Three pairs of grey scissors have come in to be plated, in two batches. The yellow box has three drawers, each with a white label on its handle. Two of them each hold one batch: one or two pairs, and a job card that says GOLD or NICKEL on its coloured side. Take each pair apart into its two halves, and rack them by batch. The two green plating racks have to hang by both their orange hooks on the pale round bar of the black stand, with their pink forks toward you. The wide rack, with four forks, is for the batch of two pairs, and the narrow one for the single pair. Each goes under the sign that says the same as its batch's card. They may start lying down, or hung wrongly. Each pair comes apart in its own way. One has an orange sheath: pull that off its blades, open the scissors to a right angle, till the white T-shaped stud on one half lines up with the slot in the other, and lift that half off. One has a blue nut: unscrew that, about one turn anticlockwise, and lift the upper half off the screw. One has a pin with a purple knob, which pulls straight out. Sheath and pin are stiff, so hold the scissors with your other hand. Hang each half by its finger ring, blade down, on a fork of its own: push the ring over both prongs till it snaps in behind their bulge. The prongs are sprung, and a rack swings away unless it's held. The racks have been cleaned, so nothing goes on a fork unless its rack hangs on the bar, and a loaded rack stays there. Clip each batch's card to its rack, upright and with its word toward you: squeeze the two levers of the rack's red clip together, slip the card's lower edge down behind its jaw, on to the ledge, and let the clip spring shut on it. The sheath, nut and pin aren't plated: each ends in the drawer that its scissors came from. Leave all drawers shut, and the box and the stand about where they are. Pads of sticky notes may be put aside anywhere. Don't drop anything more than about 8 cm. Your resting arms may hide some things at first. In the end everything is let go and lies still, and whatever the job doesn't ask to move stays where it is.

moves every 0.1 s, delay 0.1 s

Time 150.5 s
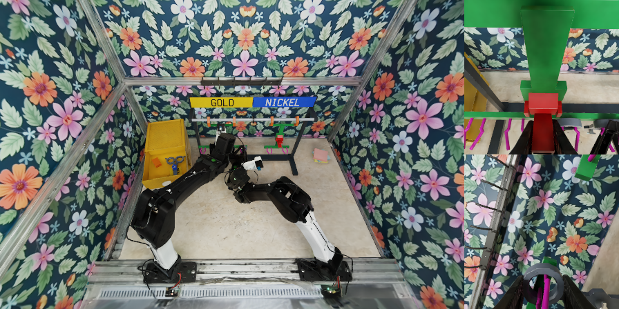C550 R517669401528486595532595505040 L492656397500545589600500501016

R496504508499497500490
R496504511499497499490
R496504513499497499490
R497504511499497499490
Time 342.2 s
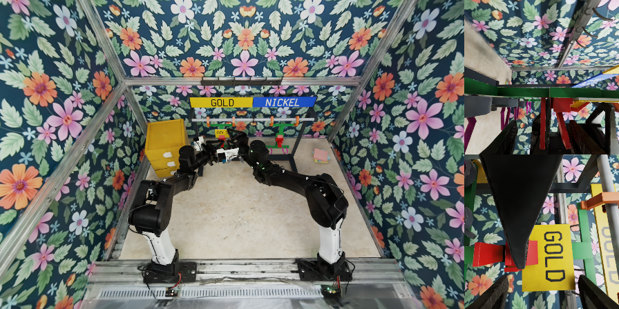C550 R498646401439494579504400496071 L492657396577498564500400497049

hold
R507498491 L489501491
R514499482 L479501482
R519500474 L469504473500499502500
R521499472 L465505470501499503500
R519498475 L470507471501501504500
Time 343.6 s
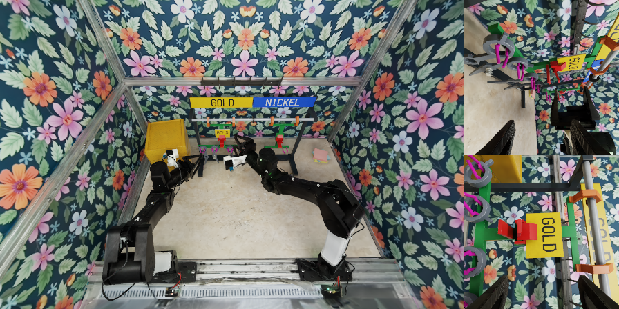C550 R505646392439494579504400495071 L468658374567508574523403489054

R501498499 L469541477497492525500
R500497499 L466541478497491527500
L467541483496491528500
L468543485496491528500
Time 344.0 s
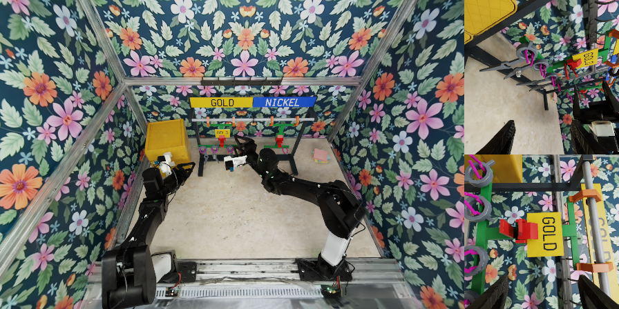C550 R505646391439494579504400495071 L458663367556520580547412489054

L470543488496491527500
L470543491496490527500
L471540496497490527500
L471537499498489528500
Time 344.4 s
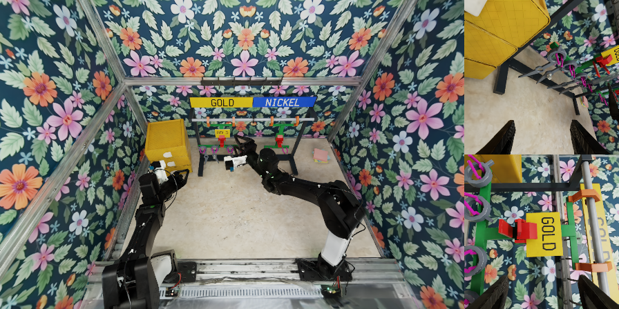C550 R506646391439494579504400495071 L450670365541531586568427494054

L471535503498489528500
L472533507499489528500
L474530512500489529500
L476530516500489529500
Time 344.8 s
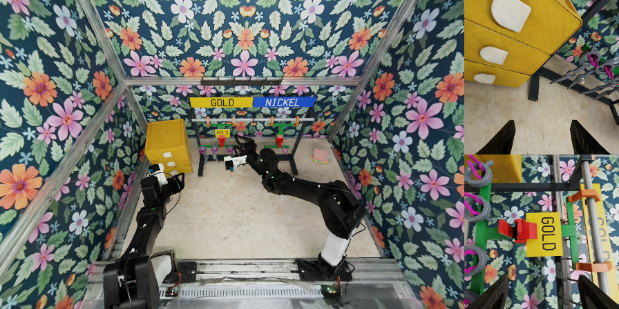C550 R506646391439494579504400495071 L442678366521539590585447503054

L477527520501489529500
L477523521502489527500
L481516516502491521500
L483512513502492519500
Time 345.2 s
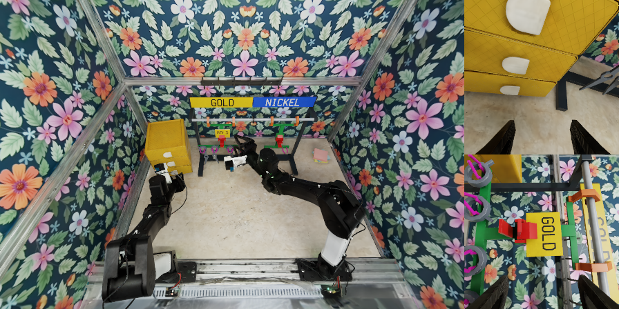C550 R506646391439494579504400495071 L437684371506542591594467509054

L485510512502493517500
L487512511500494516500
L489513509499495514500
L491510507499496511500
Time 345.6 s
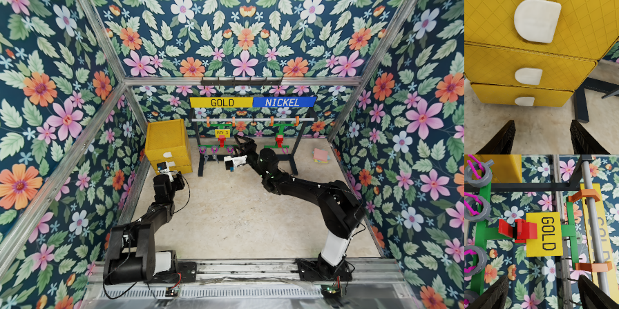C550 R506646391439494579504400495071 L433687375492539592597484516054

L491507505500497510500
L491507503500497510500
L490507502499497511500
L491510500498497510500
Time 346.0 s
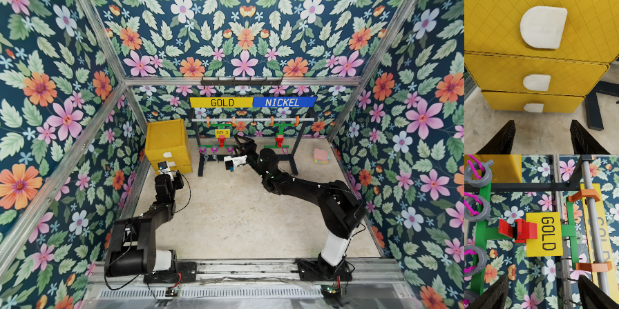C550 R506646391439494579504400495071 L430686377485536592598492519054

L494512499497498507500
L497513498497499505500
L499514498496499503500
L500516497495500502500
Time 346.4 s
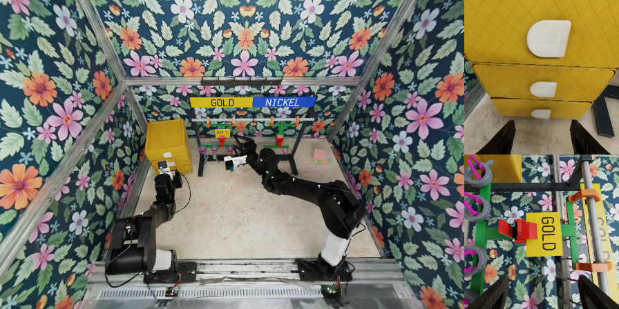C550 R506646391439494579504400495071 L428685377481533593598498521054

L500517497495500502500
L500515497496500501500
L501510498
L501502500
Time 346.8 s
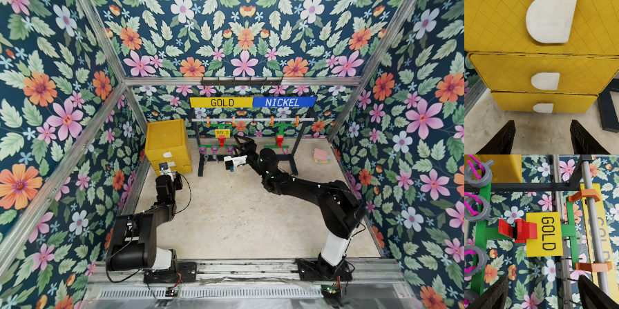C550 R506646391439494579504400495071 L428689376480536591598500522054

hold
hold
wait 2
L497498512500501500500
L495497521
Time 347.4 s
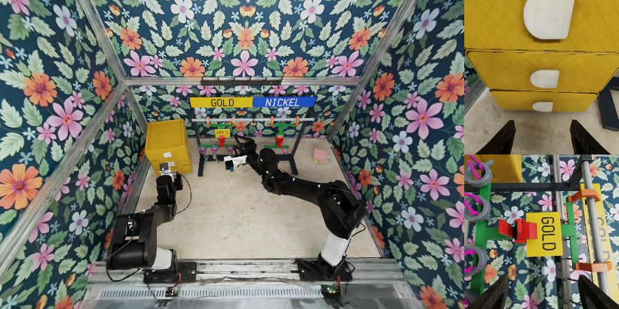C550 R506646391439494579504400495071 L428689377480536591598500522054

L495495525
L495492524
L495493520501502500500
L495495518
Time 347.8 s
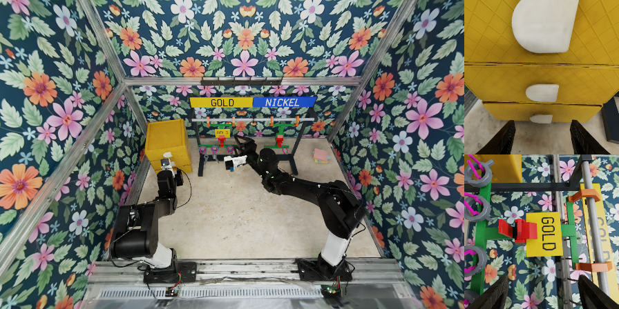C550 R506646391439494579504400495071 L428689383480536591598501521054

L496496515
L497497512
L497498511
L497499511
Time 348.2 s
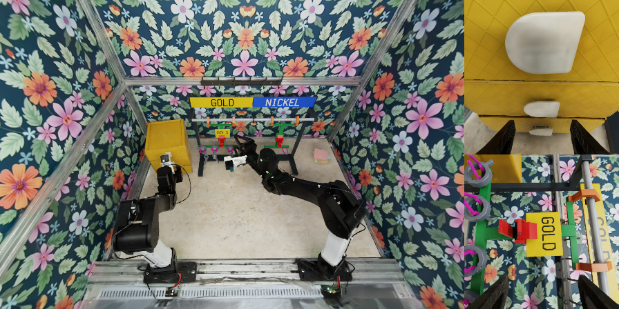C550 R506646391439494579504400495071 L427688387481536591598501520054

L497499512
L496499512
L496500509
L497500506
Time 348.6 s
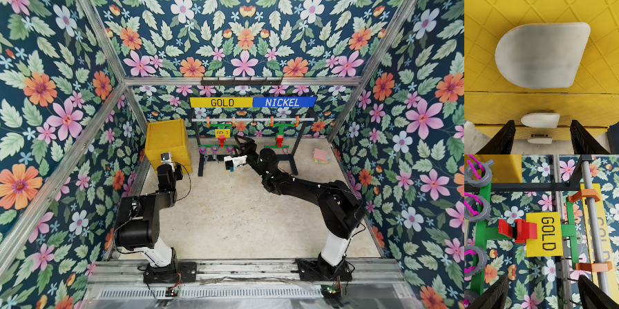C550 R506646391439494579504400495071 L427688390481535591598501520054

L498500504
L498499504
L498499504
L498499503
L498500502
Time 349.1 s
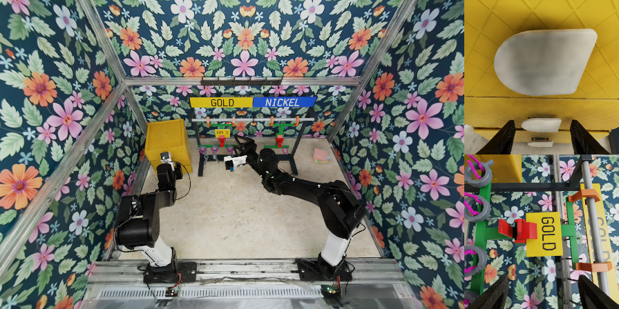C550 R506646391439494579504400495071 L426688391481535592598501520054

L499502501
L500502500
hold
hold
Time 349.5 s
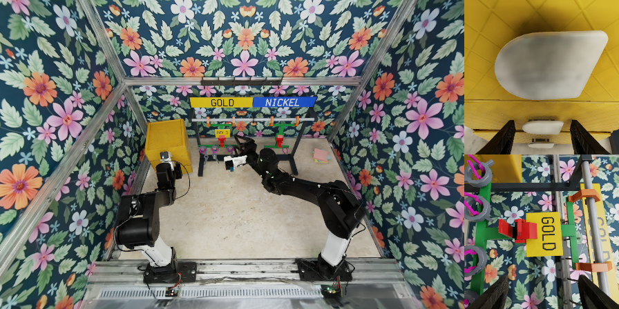C550 R506646391439494579504400495071 L426688391482537591598501519054

hold
L500499500501500500477
L500499500501500500477
L500499500501500500486
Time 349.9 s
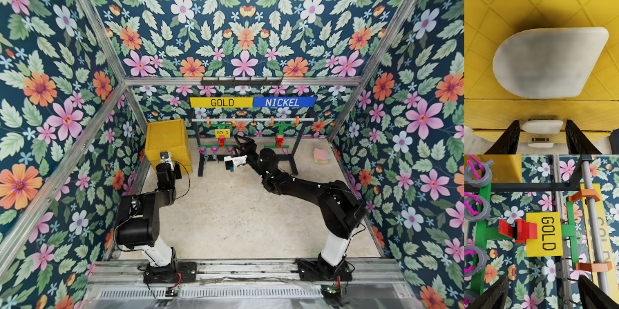C550 R506646391439494579504400495071 L426689391482537591598501519040

L500499500501500500495
L500499500501500500495
L500499500501500500495
L500499500501500500505
L500499500
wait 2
L503499490
L505499479
L507500465
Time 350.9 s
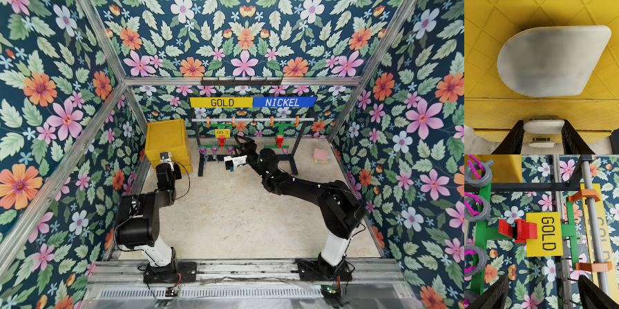C550 R506646391439494579504400495071 L426689391482536591598501520036

L509500456
L508500460
L508500461
L508499459
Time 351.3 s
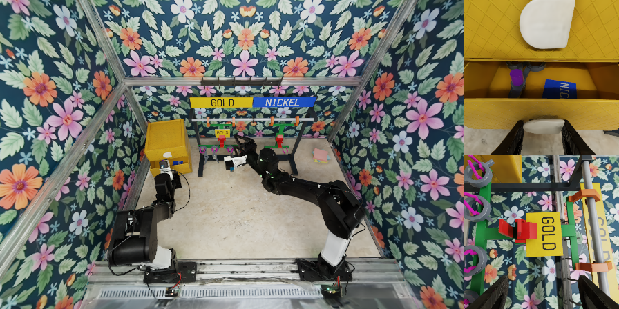C550 R506646391439494579504400496071 L428689378482535592598500519036

L509500460
L509499460
L508499464
L507499467
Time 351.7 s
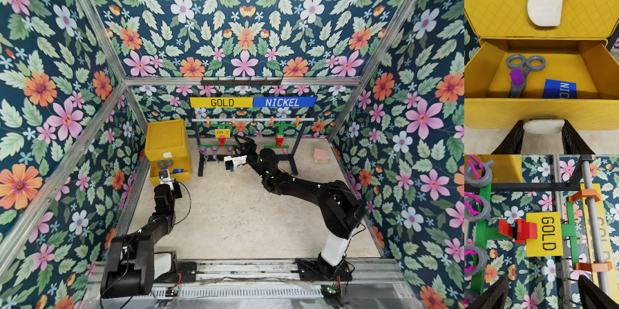C550 R506646391439494579504400496071 L431689365482535592598500519036

L506499473
L505499479
L504499482
L503499485
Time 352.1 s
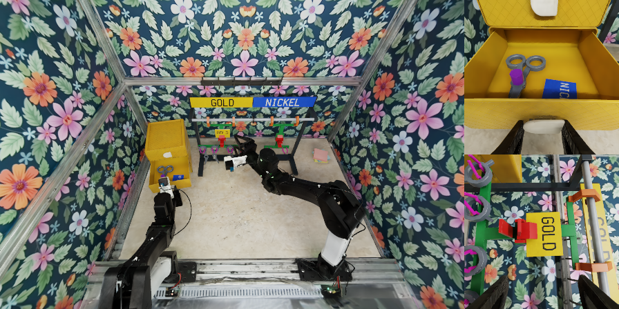C550 R506646391439494579504400496071 L432689357482536592598500519036

L503499487
L502499489
L502499489
L502499489
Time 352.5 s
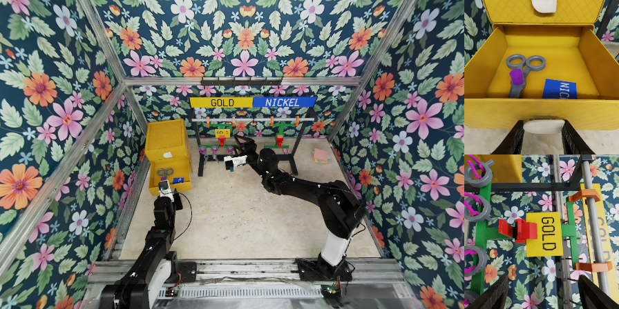C550 R506646391439494579504400496071 L433689353482536592598500519036

L502499490
L502499493
L501499496
L501499497
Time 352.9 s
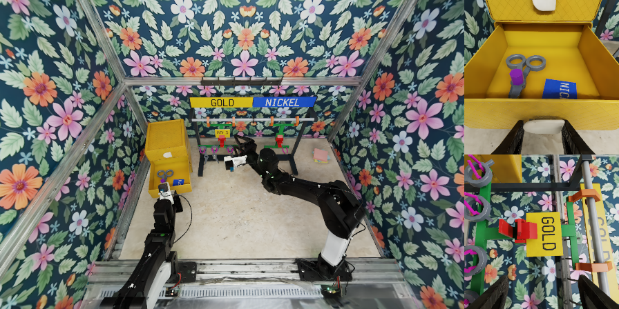C550 R506646391439494579504400496071 L434689351482536592598500519036

L501499498
L500499498
L500499498
L500499498
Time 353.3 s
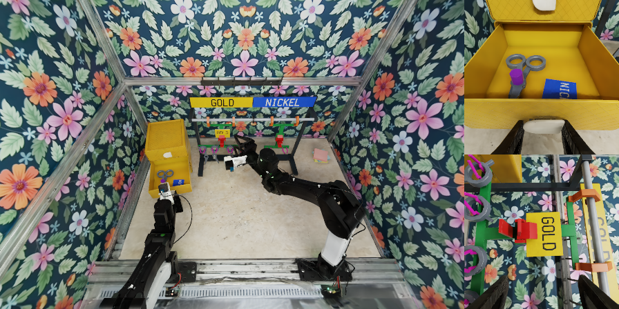C550 R506646391439494579504400496071 L434689350482536592598500519036

hold
hold
hold
hold
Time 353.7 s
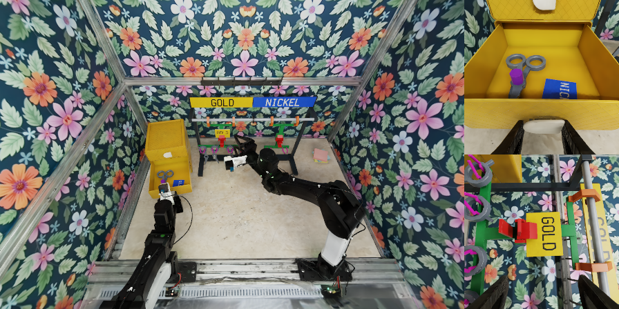C550 R506646391439494579504400496071 L434689350482536591598500519036

L499499500500500500519
L499499500500500500519
L499499500500500500513
hold
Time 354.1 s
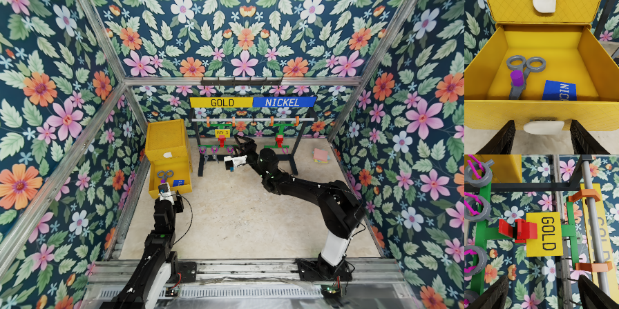C550 R506646391439494579504400496071 L434688350482535592598500519054

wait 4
L502491495
L503481489
L503462489495500499500
L501452492490500498500
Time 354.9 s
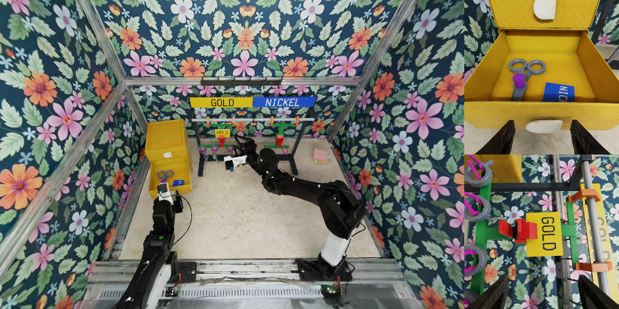C550 R506646391439494579504400496071 L434683349482533593598500519055

L498464496479499497500
L497487496470499495500
L496508499464500494500
L496515501463500493500
